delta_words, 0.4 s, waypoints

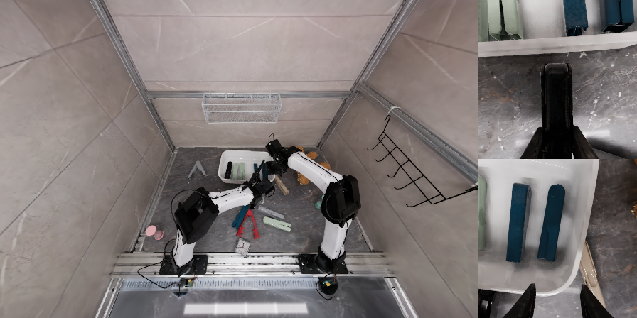R 193 670 474, -1 94 34, 100 -2 8, 45. L 78 739 356, 3 88 47, 99 3 -11, 26. Camera 801, 0 76 64, 100 0 0

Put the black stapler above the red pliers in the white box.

R right 32 up 23 near 19 tipaway 5 ccw 8 tipleft 2 open 1 L right 2 up 81 away 14 tipaway 1 tipright 1 close 26
